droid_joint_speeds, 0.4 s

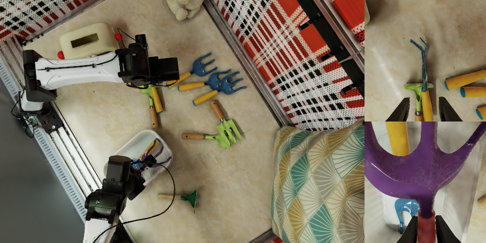R joints 51 84 57 -53 8 38, 197 -102 79, 21 4 -98, 19 -98 0, 21. L joints -24 128 121 -83 -15 -90, 416 169 116, 10 23 -97, 91 -40 0, 35. Camera 401 -72 892, 3 5 -100, 85 -52 0

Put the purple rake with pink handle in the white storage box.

[0.00, 0.03, -0.08, 0.11, 0.00, 0.00, 1.00, 0.00, 0.00, 0.00, 0.00, 0.00, 0.00, 0.58]
